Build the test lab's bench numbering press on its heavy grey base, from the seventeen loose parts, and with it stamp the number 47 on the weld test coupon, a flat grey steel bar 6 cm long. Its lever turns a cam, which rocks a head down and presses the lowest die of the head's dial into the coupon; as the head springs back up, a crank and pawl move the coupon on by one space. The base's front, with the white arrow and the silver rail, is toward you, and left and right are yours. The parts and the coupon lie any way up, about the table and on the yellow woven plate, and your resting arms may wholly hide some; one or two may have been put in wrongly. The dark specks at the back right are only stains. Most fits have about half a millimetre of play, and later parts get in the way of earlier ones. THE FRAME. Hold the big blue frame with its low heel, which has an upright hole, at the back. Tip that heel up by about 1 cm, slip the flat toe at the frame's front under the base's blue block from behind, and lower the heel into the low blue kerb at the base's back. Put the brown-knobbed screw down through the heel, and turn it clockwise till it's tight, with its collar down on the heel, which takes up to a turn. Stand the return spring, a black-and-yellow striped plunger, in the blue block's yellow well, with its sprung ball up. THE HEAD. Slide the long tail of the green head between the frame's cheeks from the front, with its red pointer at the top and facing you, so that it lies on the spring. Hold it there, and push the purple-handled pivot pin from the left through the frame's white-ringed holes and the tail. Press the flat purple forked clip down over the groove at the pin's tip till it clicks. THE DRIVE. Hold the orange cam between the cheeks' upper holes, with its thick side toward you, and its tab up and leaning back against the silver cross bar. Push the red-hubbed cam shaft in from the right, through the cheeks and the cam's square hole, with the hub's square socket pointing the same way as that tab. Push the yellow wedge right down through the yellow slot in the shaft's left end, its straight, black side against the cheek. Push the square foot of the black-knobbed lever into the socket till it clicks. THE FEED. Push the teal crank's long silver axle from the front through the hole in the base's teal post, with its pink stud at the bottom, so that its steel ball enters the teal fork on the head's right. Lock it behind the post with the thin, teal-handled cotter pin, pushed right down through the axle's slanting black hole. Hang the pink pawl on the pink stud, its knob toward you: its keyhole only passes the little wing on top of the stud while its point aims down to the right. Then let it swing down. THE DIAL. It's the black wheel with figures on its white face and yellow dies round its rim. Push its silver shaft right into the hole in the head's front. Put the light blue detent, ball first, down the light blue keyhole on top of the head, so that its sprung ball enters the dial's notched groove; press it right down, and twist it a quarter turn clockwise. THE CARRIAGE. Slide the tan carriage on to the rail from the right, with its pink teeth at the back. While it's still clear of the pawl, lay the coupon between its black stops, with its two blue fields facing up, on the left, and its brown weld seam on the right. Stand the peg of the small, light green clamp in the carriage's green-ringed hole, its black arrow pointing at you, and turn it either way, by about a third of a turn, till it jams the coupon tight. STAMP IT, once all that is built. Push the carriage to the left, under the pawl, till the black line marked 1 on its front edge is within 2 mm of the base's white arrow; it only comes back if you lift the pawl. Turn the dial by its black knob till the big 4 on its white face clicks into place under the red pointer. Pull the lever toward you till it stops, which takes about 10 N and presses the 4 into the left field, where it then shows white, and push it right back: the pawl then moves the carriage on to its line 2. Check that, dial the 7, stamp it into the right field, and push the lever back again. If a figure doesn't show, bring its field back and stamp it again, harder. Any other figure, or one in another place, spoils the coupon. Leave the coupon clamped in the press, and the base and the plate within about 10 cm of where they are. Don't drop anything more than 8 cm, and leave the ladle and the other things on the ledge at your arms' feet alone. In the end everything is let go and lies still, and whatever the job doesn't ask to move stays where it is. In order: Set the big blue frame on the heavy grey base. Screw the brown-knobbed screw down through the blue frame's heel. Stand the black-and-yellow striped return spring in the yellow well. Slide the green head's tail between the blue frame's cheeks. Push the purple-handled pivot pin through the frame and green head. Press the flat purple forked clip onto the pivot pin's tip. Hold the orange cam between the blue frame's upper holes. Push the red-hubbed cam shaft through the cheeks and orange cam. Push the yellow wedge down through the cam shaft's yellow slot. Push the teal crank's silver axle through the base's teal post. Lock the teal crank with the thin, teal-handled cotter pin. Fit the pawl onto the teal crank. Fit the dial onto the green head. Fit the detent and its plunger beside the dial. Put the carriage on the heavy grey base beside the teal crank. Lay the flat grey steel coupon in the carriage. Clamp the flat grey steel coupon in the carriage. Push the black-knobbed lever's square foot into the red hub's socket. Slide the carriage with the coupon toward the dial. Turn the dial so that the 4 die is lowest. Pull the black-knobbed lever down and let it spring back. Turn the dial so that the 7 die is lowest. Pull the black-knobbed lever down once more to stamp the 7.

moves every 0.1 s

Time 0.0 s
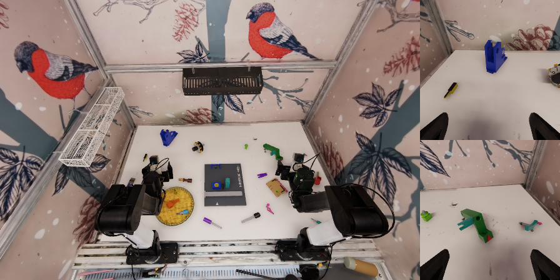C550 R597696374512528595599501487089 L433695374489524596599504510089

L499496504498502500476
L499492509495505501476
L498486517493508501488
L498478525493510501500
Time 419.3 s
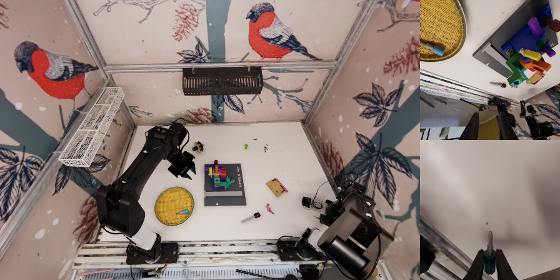C550 R621713309500600501554500584011 L480669340541591490565479573022

hold
hold
hold
hold
R498499516
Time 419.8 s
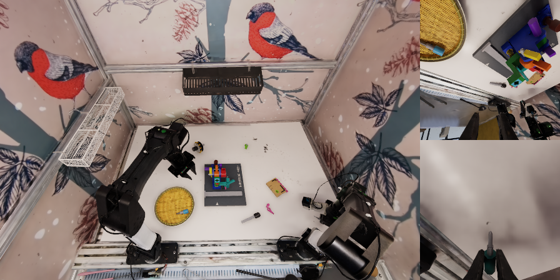C550 R620713309500600501554500584011 L480669340541591490565479573022

R495497531
R493497542
R495499530500503500490
R496499530501507499490
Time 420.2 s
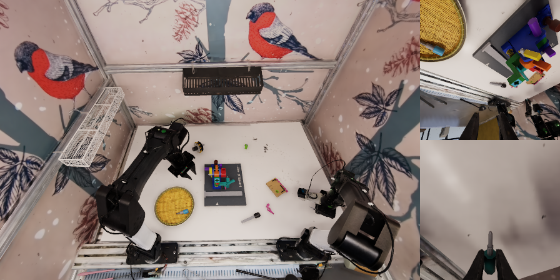C550 R618711320499600501551500586011 L480669340541591490565479573022

R495499534501509499490
R494498544501509499490
R497500533501509499490
R497500533501511499490
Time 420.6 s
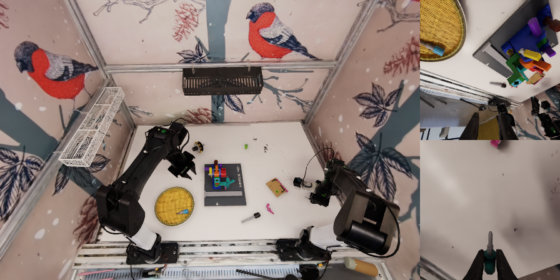C550 R616710331500600501556499583011 L480669340541591490565479573022

R495500535501513499490
R493499543500513500490
R495501531500511500490
R495502530500512500490
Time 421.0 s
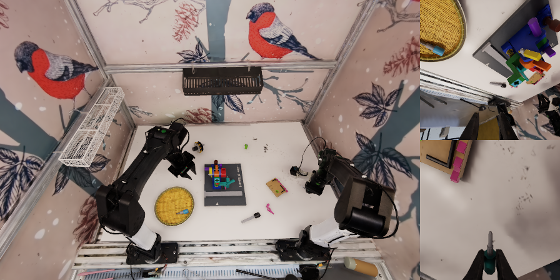C550 R615708343500600502563498578011 L480669340541591490565479573022

R492503532500513500490
R490502542500513500490
R493503531500510500490
R494505529499512500490
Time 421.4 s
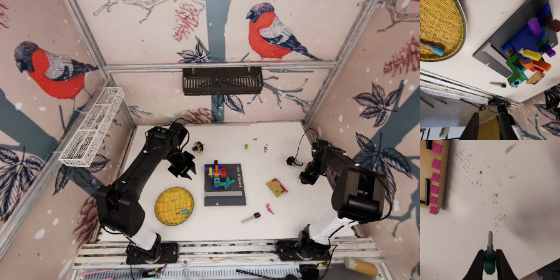C550 R613708354500600503570498571011 L480669340541591490565479573022

R492507531499513501490
R491509541499514501490
R492508530499511500490
R492513525499512501490
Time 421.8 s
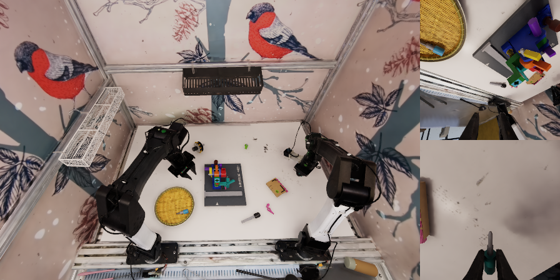C550 R612709365500600503576498565011 L480669340541591490565479573022

R493516520499513501490
R493518523499513501490
R493518522500512501490
R494513518501509500490
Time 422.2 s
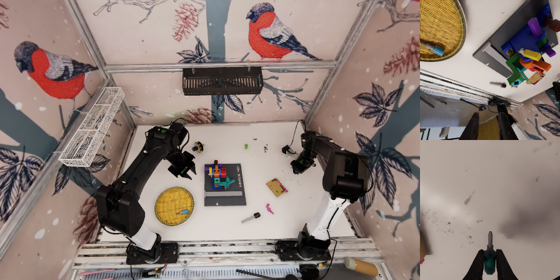C550 R610713370499600501584500555011 L480669340541591490565479573022

R496513513501506500490
R497514509501504500490
R498516507
R497514506
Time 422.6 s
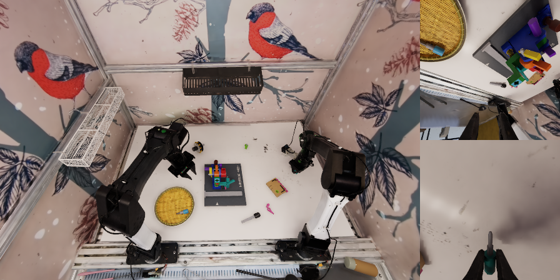C550 R610715372499600501586500552011 L480669340541591490565479573022

R497515505
R497516504
R497519502
R496520501
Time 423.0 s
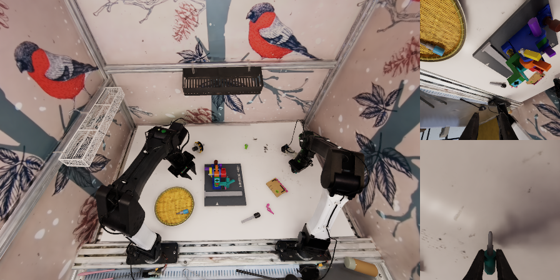C550 R610716373500600503586499551011 L480669340541591490565479573022

R496518499
R496516498
R496514498
R496513498
